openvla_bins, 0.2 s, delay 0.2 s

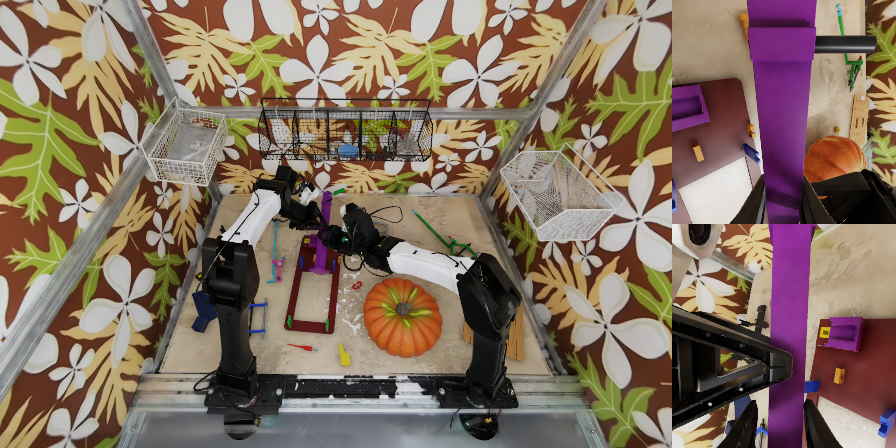R -36 41 867, -67 -10 74, 67 35 65, 33. L -45 5 886, 66 38 65, 75 -24 -62, 22. Camera 881, 0 -63 -78

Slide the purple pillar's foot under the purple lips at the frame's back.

128 128 128 128 128 128 93 128 128 128 128 128 128 0
